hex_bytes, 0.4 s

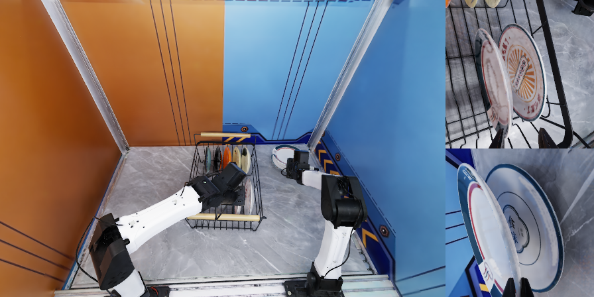R 371 779 648, 12 64 76, -9 77 -63, 4. L 68 637 379, 43 79 43, 90 -35 -25, 30. Camera 852, 1 71 70, 100 -1 0

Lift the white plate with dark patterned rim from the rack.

7F97FF80A7F88067FDFFF7FE8067F77F57F97F9AE2
